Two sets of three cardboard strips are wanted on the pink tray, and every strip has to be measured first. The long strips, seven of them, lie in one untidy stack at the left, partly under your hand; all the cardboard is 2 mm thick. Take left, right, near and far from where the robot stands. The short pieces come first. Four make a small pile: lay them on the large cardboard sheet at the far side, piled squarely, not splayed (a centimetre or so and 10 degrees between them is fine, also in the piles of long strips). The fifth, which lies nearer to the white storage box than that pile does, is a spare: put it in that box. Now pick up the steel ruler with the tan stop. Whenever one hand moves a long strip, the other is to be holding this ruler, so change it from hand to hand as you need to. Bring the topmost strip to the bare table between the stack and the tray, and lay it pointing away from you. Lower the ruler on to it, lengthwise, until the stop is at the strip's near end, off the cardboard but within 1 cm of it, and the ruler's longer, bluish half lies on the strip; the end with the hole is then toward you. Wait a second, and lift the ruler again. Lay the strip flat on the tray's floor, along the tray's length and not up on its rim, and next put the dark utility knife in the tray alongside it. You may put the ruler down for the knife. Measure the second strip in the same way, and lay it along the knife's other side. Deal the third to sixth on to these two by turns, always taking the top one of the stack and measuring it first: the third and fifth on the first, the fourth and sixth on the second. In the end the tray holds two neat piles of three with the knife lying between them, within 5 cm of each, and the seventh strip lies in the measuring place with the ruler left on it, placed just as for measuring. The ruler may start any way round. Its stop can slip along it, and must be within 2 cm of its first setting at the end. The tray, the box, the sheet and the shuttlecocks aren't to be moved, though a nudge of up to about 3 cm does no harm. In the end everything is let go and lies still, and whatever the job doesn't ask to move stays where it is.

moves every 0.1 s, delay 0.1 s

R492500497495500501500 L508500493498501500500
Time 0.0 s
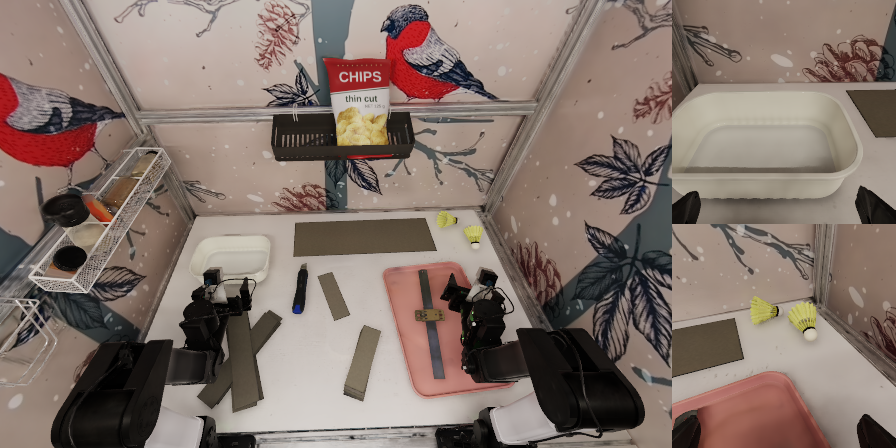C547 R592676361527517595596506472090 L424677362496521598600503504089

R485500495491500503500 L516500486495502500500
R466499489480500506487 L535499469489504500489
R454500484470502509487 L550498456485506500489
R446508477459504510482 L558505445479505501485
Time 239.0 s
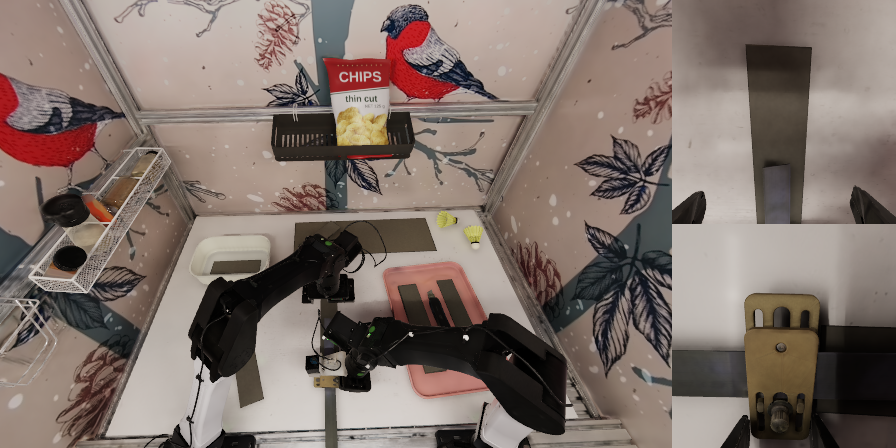C547 R503701302471595491497508600033 L494687349500600508600500502083

R493467506512502493490 L491504475488500503490
R486468510512502494490 L488505471485499504488
R485473513510502494490 L487506468484499505493
R488484513507502493490 L486507467483499505490
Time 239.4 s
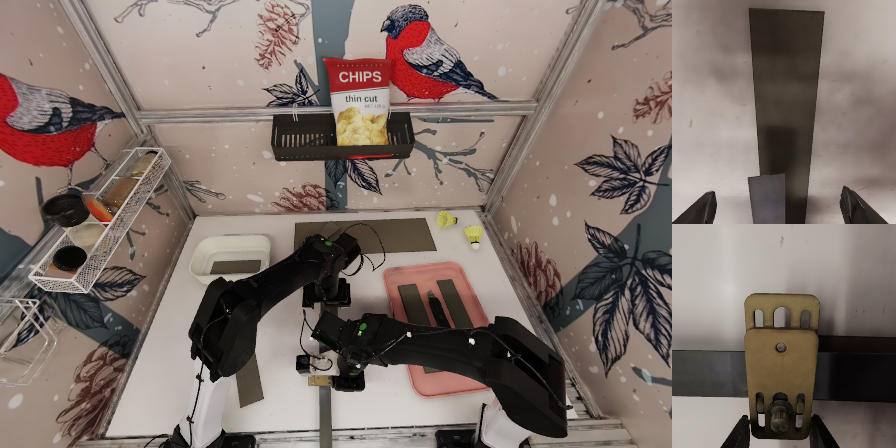C547 R499693303475597496496503600033 L493688345498600500600502502069

R491492511505502492490 L486507466483499505493
R495495508505501494490 L485507465483498505491
R496494507505501496490 L484507464482498505494
R498494506505501498490 L486506468484499505494
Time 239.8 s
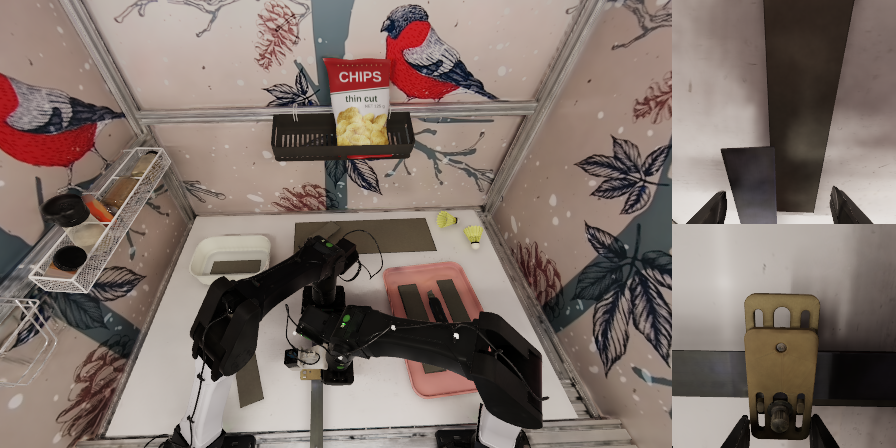C547 R496691305482598497498502600033 L490689337495599487600505502057

R497495506505500499490 L488505473486499505500
R497495505506500500490 L490504480490499504500
R497496506506500500490 L491503485492499503500
R496495506506500501490 L492502488494499503500
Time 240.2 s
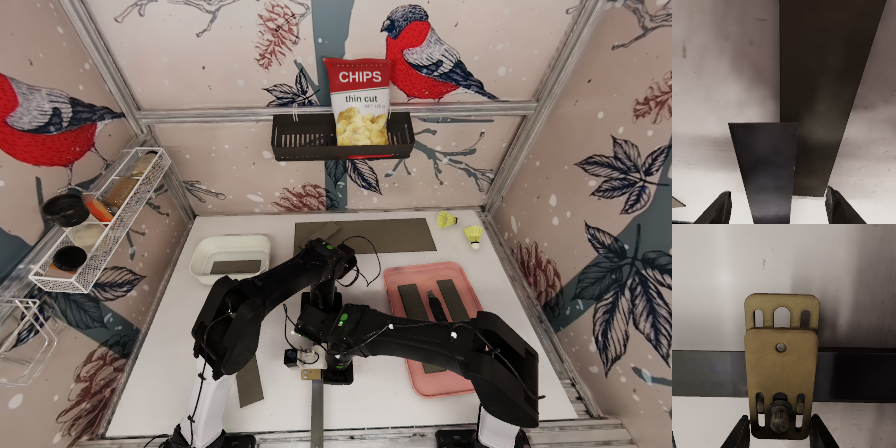C547 R496691305484599497498503600032 L489690333494597478600507502053

R496495506506500501490 L493501489495499503500
R496495506505500501490 L492501490495500503500
R496495505504500502490 L493501490495500503500
R497496504502501502490 L494501492496500502500
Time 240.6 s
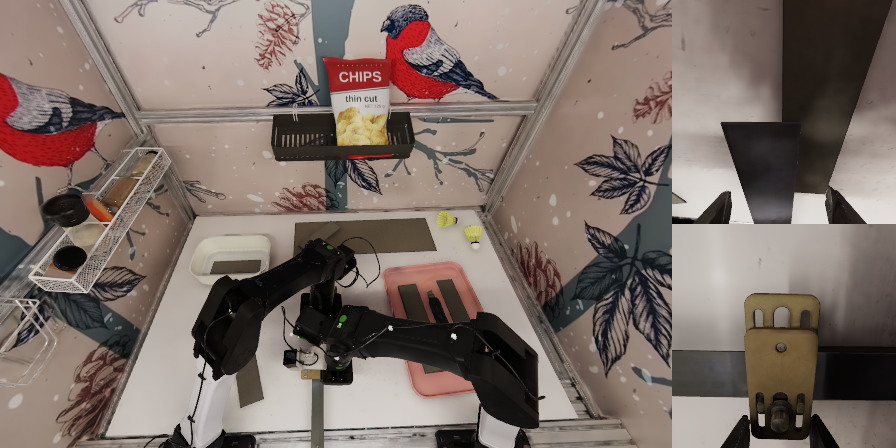C547 R496691305485599500498499600032 L488690331493597476600508502053

R497497502 L495501494497500502500
R498497501 L497501497
R498497501
R499497500
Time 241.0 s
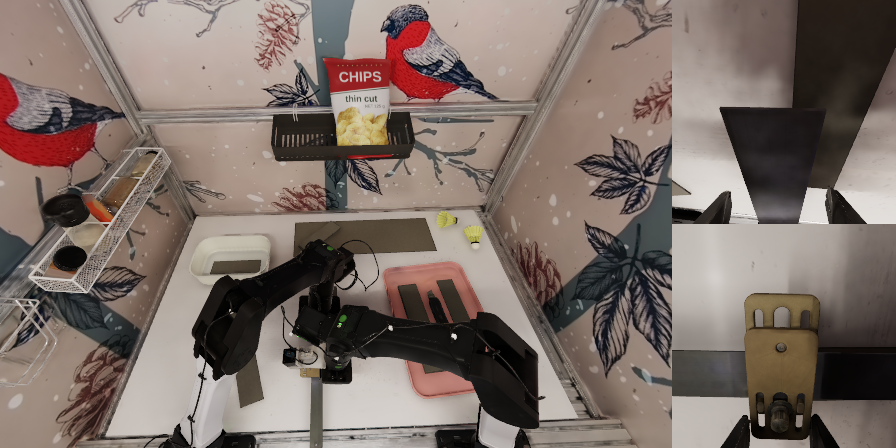C547 R495690306484599502498498600032 L487690329491596473599510502053

R499498500
R499498500
R500498500
R500498500
R500498500
R500498500
R500498500
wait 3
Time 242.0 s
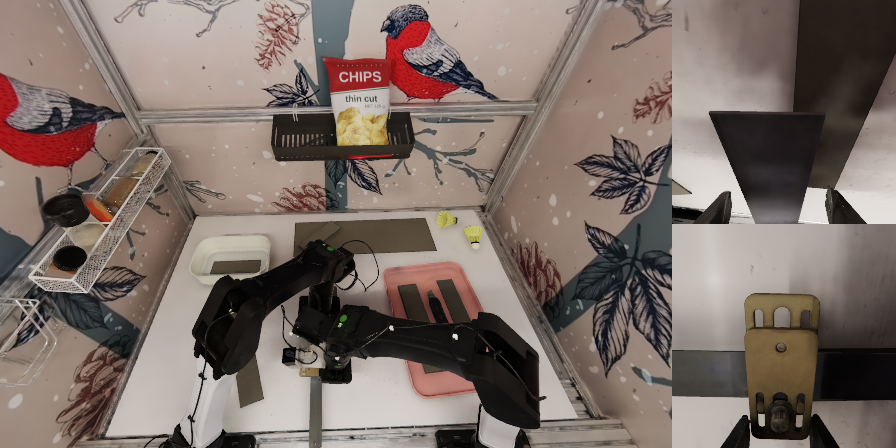C547 R495690306483599502498498600032 L487690329491596473599510502052

hold
hold
L500500501501500500460
L500500501501500500460
L500500501501500499480
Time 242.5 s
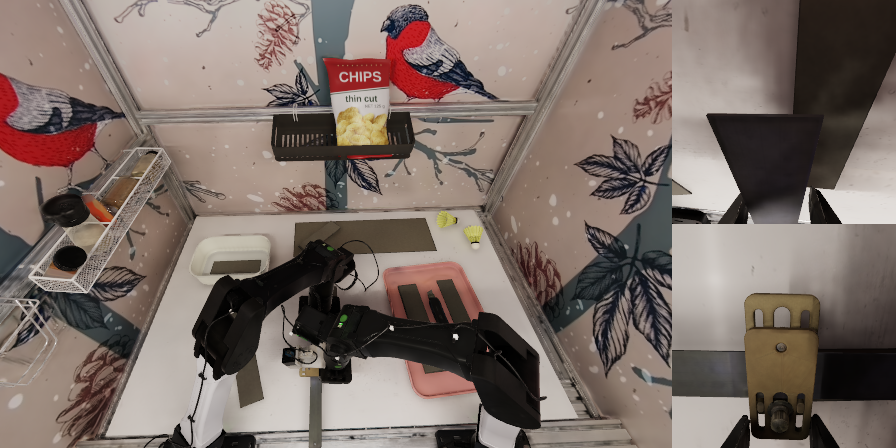C547 R495690306483599502499498600032 L486690329490596473599511502027

L501500501501499499487
L501500500501499499487
L502500500501500499487
hold
L501499502
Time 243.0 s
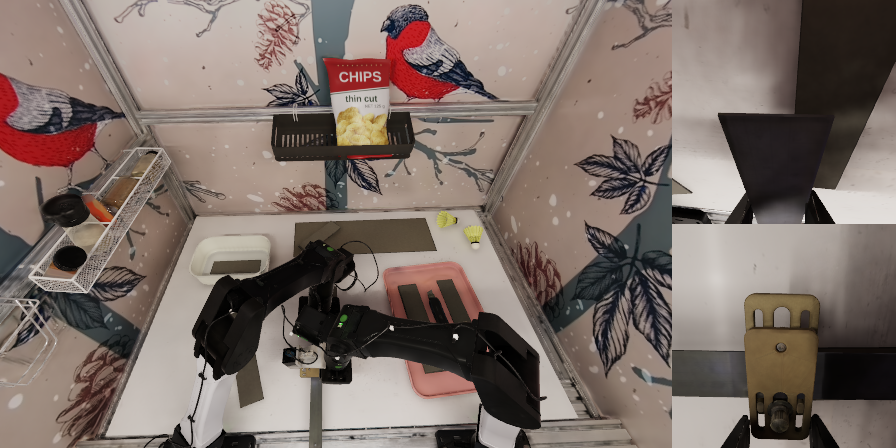C547 R495690306483599501499499600032 L486691329491596472599510502027

R499500501501499500520 L501499502
R499500501501499500520 L501499502
R499500501501500500515 L501498502
L499496500
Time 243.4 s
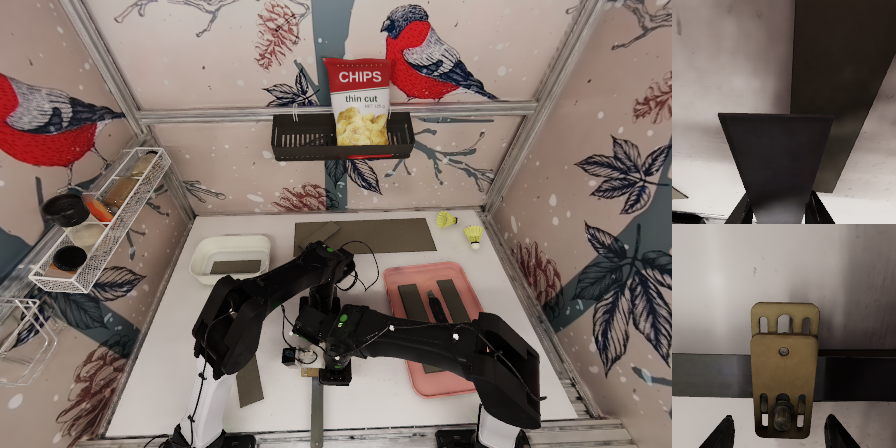C547 R495690306483598501498498600051 L487691330492596474600509502027

R502501500 L498496498
R502501500 L498496498
R512500501500500499507 L492495498
R522499502501500499507 L487494499
R533499509500506499512 L471492499
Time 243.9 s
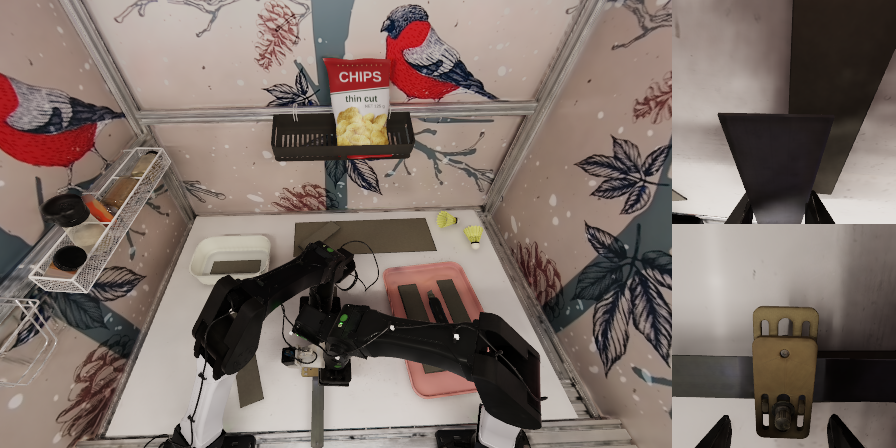C547 R495689306482598502498498600055 L487691330492596474600509502027

R540501516500512498508 L457490501
R530504529499525499505 L445488503
R519506535498536499500 L441488506
R507508539498543500500 L442490506502503500490
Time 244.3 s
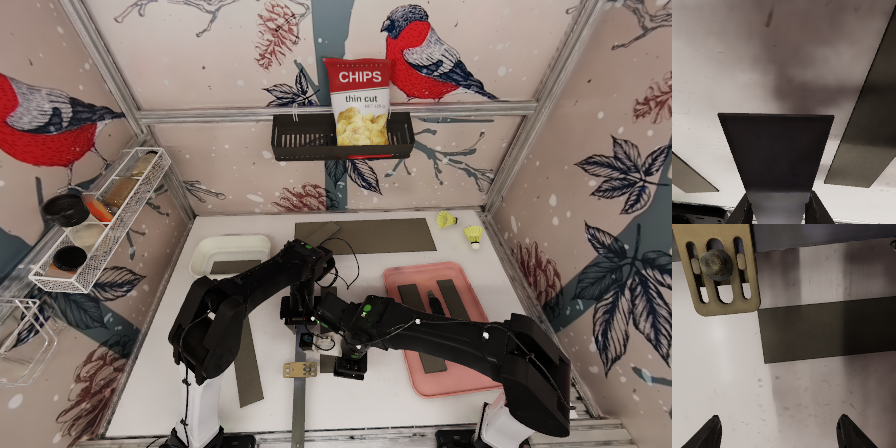C547 R504686312481598505512497599065 L474689329492596472599509505027

R501508542498548500500 L442491505501504500490
R496511544498550500500 L449493505501504500490
R495514544498552500500 L455494503501504500490
R493516542499553500507 L468496501501505501490
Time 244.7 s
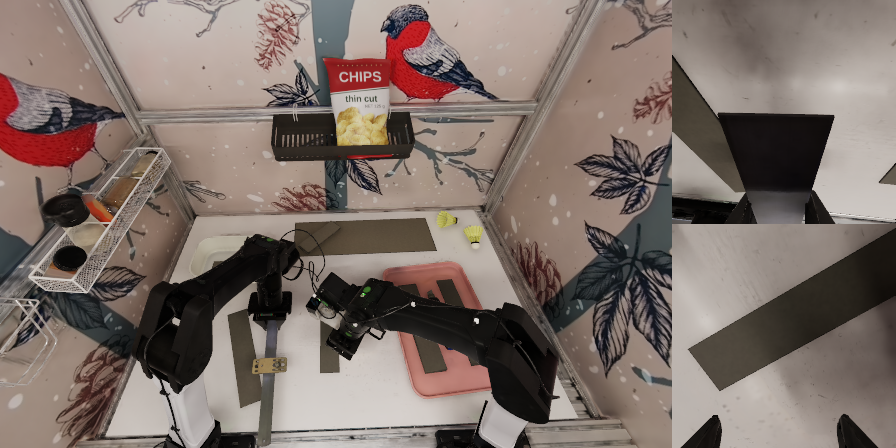C547 R503686325482597513553499585065 L456686330494596472599509506027

R491516541499553500507 L478497500500505501490
R489518539499552499508 L488498500500504501490
R491519536499551498505 L493499500500503501490
R496521529498546497506 L495499499
